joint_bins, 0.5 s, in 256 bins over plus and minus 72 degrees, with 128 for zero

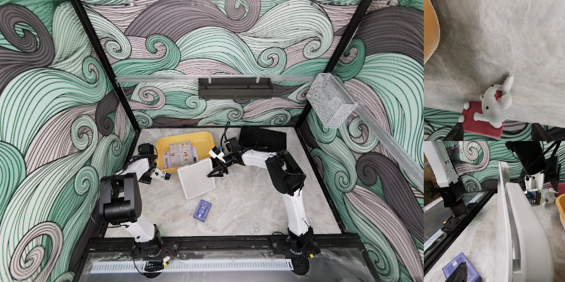R joints 31 127 83 -8 -82 -36, 302 76 143, -44 89 -12, 88 40 -27, 54. L joints 8 94 56 -35 -18 108, 326 402 67, 23 35 -91, -97 16 -18, 61. Camera -135 60 891, 65 -1 -76, -1 -100 0

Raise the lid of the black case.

107 127 143 64 143 79 151 128 128 128 128 128 128 174
